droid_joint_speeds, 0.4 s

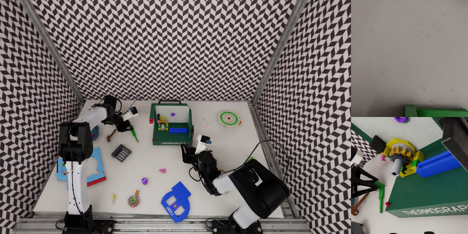R joints 33 91 18 61 3 46, 331 -96 115, 84 49 -23, 22 -69 -69, 20. L joints -2 133 106 -45 26 54, 510 213 33, 25 -44 -86, -87 -50 1, 33. Camera -109 -52 870, 64 0 -77, 0 -100 0

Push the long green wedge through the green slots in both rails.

[0.00, 0.00, 0.00, 0.00, 0.00, 0.00, 0.79, 0.00, -0.01, -0.01, 0.01, 0.00, 0.00, 0.64]
